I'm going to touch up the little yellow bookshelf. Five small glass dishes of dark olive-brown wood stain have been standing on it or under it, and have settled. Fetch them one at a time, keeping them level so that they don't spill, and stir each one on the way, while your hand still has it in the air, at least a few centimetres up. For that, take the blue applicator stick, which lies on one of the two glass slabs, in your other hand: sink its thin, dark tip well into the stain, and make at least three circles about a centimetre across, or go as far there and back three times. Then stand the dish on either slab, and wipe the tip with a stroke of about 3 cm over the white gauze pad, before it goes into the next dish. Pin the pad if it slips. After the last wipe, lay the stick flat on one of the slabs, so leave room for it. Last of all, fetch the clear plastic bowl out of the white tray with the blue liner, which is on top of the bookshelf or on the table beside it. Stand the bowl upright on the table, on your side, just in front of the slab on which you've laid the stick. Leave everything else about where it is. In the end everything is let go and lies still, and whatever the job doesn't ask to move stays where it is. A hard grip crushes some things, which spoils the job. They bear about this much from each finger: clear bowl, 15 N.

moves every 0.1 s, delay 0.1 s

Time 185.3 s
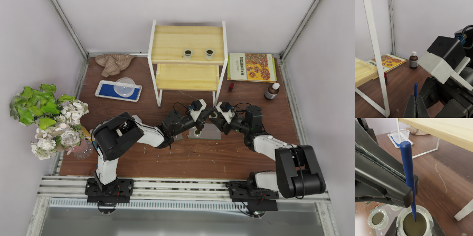C562 R530712359423538551555499583034 L531693363589497546546497411002

L500500501485501492498
L500500501495500498498
L500500501505500503498
L499500501513499507498
L500500501517499509498
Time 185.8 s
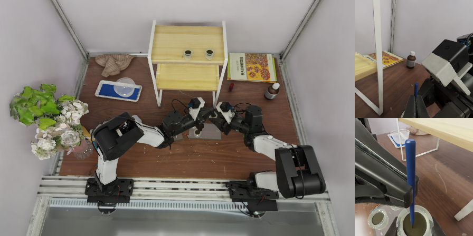C562 R530712359423538551555499583034 L531693363589497546545490412002

L500500501511500506498
L500500501504500502498
L500491501497500498498
L499483501492500496498
L500468501493500496498
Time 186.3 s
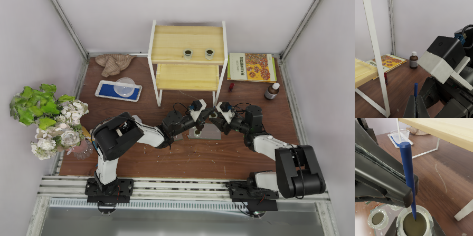C562 R530712359423538551555499583034 L531694363589497546546498411002

L500451501495500496498
L500448501498500496498
L501455502499500496498
L500475501
L501489501497500500498
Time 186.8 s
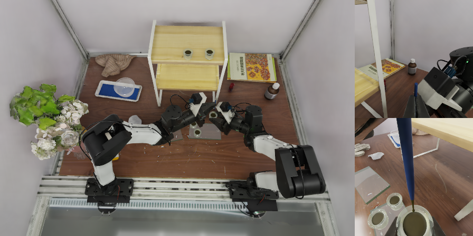C562 R530712359423538551555499583034 L531682363589497546546494411002

L500490501
L500486501
L500484501499500497498
L500483501500500497498
L500482501500500497498
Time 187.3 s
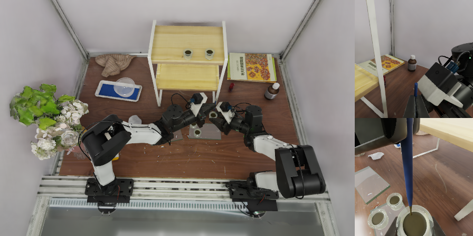C562 R530712359423538551555499583034 L531684363589500546546493411002

L500483501501500497498
L500490501
hold
L500504501
L500504501
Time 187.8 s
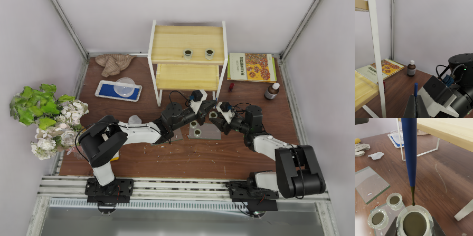C562 R530712359423538551555499583034 L531679363589497546545492411002

L500504500
L500503500
L500503501
L500503500
L500503500
L500503500
L500503501
L500503500
L500503500
L500503500
L500503500
L500503500
L500503500
R500501500 L493501496
R499501500 L485499492
R496507498500498500490 L471499489499499500498
R494512496 L461490487499497498498
R493515495500497500490 L460484490500496497498
R490519494501496500490 L459488497499494497498
R488520496502495500490 L458498503497491498498
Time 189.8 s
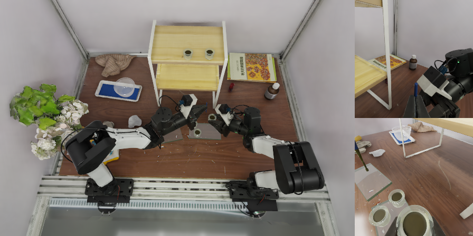C562 R529716358423539550554501584034 L520680359588499548548491413002

R487522495503495501490 L454508507494489499498
R488520498503496501490 L453510510493488499498
R490517501505497501490 L453509512493487498498
R491513505506498501490 L454509512493487498498
R494508505506499501490 L466507509495490498498
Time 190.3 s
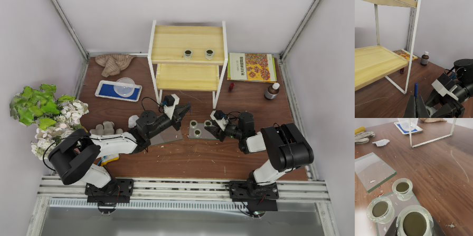C562 R526727355420541544550503587034 L503684362581503559559485420002

R495506504505500501490 L466507508495490499498
R496505504505500501490 L463509509495489499498
R496509503503500501490 L455511511494487499498
R497508501 L465508509495489499498
R498505501 L466509508494490499498
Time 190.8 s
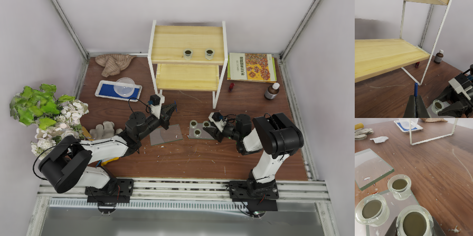C562 R525732357420540545549500587034 L487689367571507570570480432002

R498502501 L464511508494490499498
R498503500 L455514509493488499498
R498504500 L466511506494491499498
R498504499 L468511505494491499498
R498503499 L466512506494491499498
